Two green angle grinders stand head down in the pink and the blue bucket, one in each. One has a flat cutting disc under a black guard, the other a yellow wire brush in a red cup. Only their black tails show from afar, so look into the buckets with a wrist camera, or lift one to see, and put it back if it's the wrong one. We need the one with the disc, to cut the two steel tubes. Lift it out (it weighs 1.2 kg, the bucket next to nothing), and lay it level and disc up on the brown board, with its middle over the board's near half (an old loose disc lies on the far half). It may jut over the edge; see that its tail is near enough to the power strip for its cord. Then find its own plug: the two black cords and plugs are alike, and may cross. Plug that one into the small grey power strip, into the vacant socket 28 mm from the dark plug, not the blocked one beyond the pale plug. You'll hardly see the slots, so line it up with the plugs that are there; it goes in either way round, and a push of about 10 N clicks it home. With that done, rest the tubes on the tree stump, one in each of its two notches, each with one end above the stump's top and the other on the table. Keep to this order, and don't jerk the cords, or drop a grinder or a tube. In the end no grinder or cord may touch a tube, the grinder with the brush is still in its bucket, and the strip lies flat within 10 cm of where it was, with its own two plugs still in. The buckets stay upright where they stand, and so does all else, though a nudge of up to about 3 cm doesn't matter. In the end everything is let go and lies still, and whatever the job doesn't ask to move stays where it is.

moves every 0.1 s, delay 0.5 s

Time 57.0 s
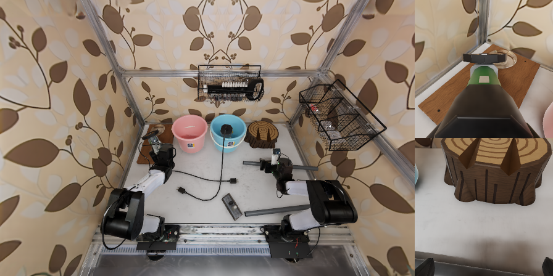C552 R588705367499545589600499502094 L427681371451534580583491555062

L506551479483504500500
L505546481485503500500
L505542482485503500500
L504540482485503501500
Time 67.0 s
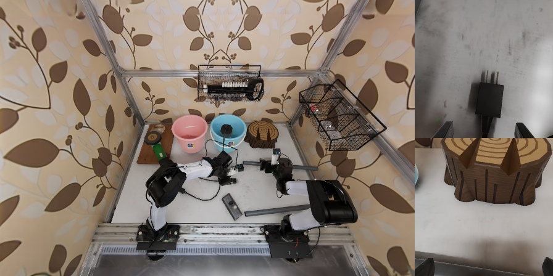C552 R588705367499545589600499502094 L527713339550586510515502401054

L501499497
hold
hold
hold
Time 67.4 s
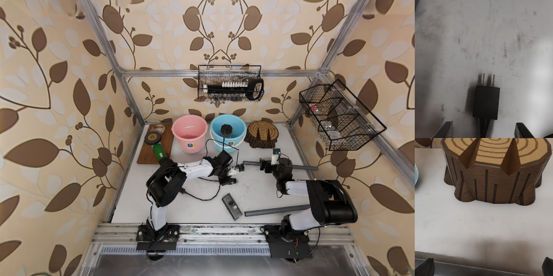C552 R588705367499545589600499502094 L528712338552585507513500401054

hold
L503504501501500496500
L506507503501500492500
L509512503501500488500
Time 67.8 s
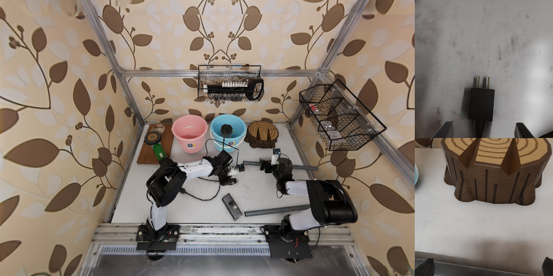C552 R588705367499545589600499502094 L529712338553585505512498401054

L510515504501500487500
L512514505502500486500
L511508504502499489500
L509504504502499490492
L507503504502499492492
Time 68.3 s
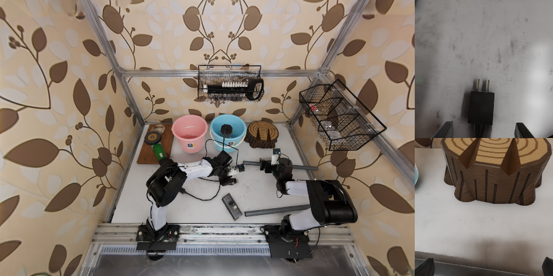C552 R588705367499545589600499502094 L529713338557582505511498401054

L504506503501499494500
L502510502500499495500
L501511501500499496500
L501510500500498496500
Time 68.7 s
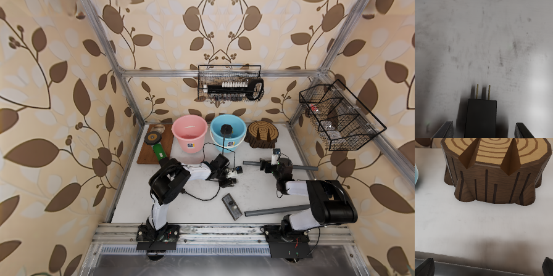C552 R588705367499545589600499502094 L531718338564577505510498401050

L500507500500498497500
L500504500500498497500
L500502500
L500502500
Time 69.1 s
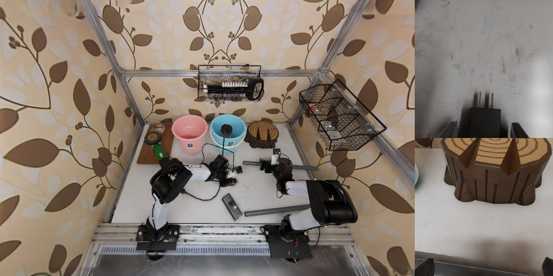C552 R588705367499545589600499502094 L532720339567574506510499400046

L499503500
L499503499
L499503499
L499502500
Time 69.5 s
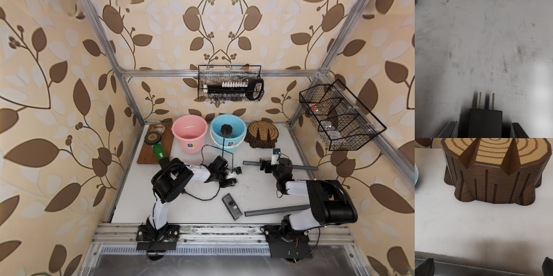C552 R588705367499545589600499502094 L533721339569572507510499401046

hold
hold
hold
hold
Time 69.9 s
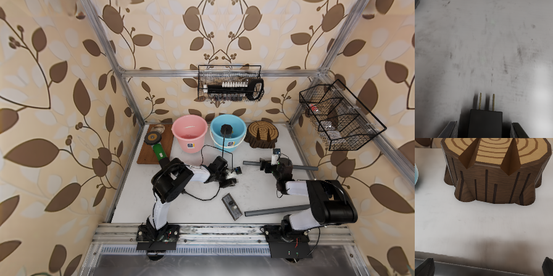C552 R588705367499545589600499502094 L533721339569572507511499401046

hold
L500501499500501501460
L500501499500501501460
L499501500500500501474
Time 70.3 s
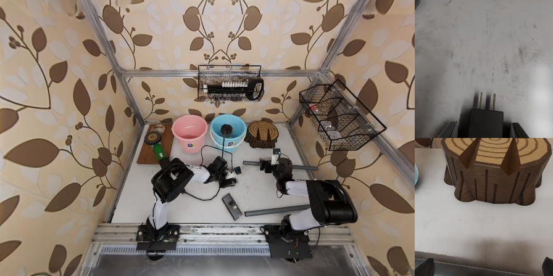C552 R588705367499545589600499502094 L533721339570571507512499401046

L500501500500500501475
L500501500500500501475
L500501500500500501475
hold
hold
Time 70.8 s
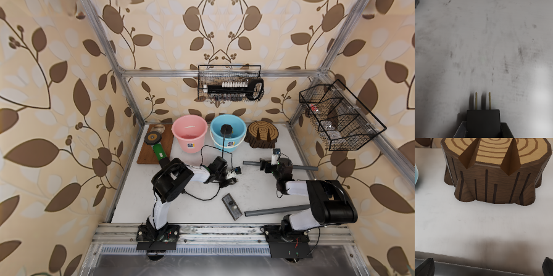C552 R588705367499545589600499502094 L533721339570571507512499401025

L500491500
L500481500
L500481500
L500482500
L501482501
L502482502503500497490
L503482503503500497490
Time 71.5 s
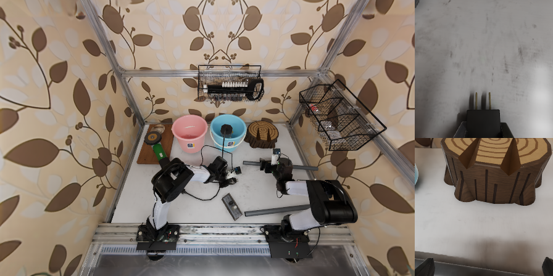C552 R588705367499545589600499502094 L533721339569572506512498401025

L503482503503500497490
L504483503503500497490
L504486504503500497490
L504492503502500498490
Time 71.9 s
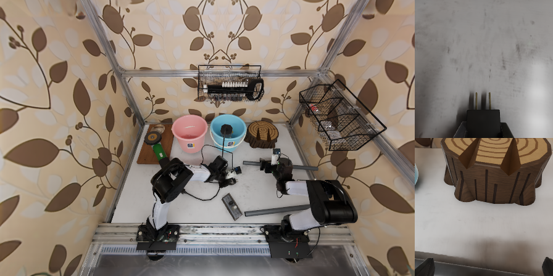C552 R588705367499545589600499502094 L532721338567574505512496401025

L503496503
L502498502
L502499502
hold
